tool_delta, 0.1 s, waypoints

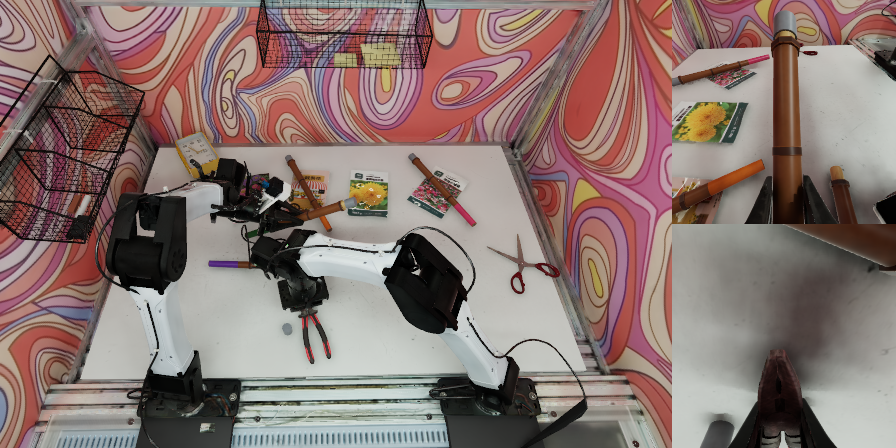R -66 831 341, 0 100 -1, 96 0 27, 25. L -85 731 519, 96 29 -1, -1 1 -100, 19. Camera 854, 1 82 57, 100 -1 0

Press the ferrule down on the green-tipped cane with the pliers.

R500514443501501500475 L499499498500500500481
